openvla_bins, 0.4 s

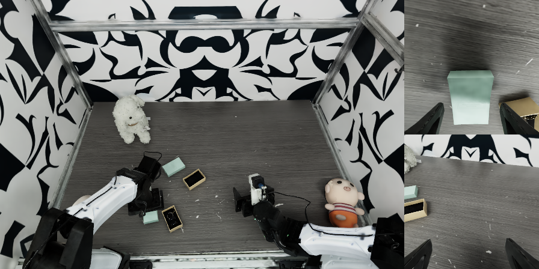R 160 188 837, -24 -51 83, 97 -20 16, 90. L -189 264 853, 0 57 82, 98 -16 11, 68. Camera 876, 1 -60 -80

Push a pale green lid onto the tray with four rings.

128 128 128 128 128 128 255 128 134 135 121 127 130 193
